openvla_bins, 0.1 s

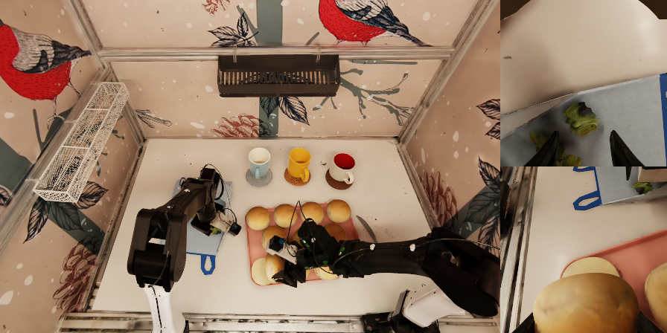R 74 303 820, -76 40 51, 17 -64 75, 70. L -134 208 936, 2 61 79, -46 71 -54, 50. Camera 897, -1 -61 -79

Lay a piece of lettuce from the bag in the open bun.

128 128 128 128 128 128 187 128 129 129 128 128 128 138
